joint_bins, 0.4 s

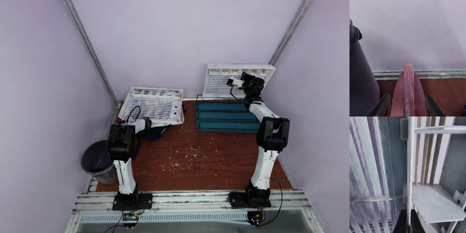R joints -6 125 103 27 -4 -90, 661 -374 324, 99 -5 9, -9 1 100, 3. L joints -7 115 72 -60 -74 -104, 338 427 118, 4 96 -28, 100 -4 0, 42. Camera -116 77 861, 63 0 -78, -1 -100 -1

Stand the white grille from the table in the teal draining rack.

128 139 124 135 128 128 0 128 128 128 128 128 128 125
